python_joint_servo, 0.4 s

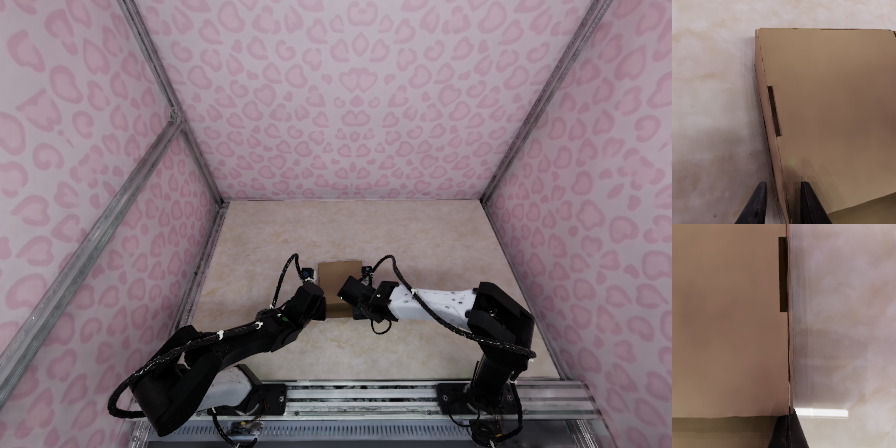R joints 58 104 64 -36 21 52, 246 -27 51, 43 0 -90, 5 -100 2, 0. L joints -41 74 24 3 -13 -32, 263 128 62, 66 -26 -71, -14 -96 23, 23. Camera -113 73 892, 63 0 -77, 0 -100 0
right.servo_j([1.005, 1.811, 1.117, -0.626, 0.373, 0.908])
right.gripper.move(0.000)
left.servo_j([-0.716, 1.283, 0.420, 0.059, -0.234, -0.559])
left.gripper.move(0.023)

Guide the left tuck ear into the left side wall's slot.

right.servo_j([1.005, 1.808, 1.110, -0.611, 0.373, 0.902])
right.gripper.move(0.015)
left.servo_j([-0.719, 1.284, 0.414, 0.041, -0.250, -0.560])
left.gripper.move(0.022)
